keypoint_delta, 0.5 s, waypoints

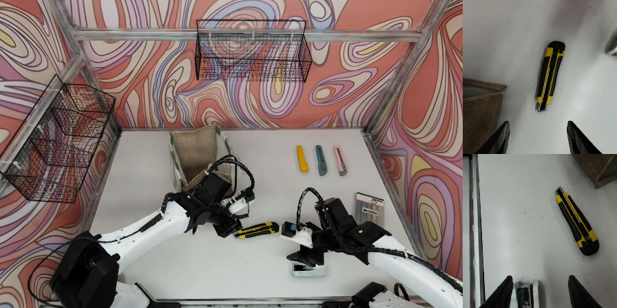R 179 787 281, -62 78 11, 19 1 98, 59. L 10 764 362, 50 83 24, 45 -1 -89, 59. Camera 888, 0 77 63, 100 0 0

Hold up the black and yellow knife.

R500501499499499496501499505 L513531503514488482529488498
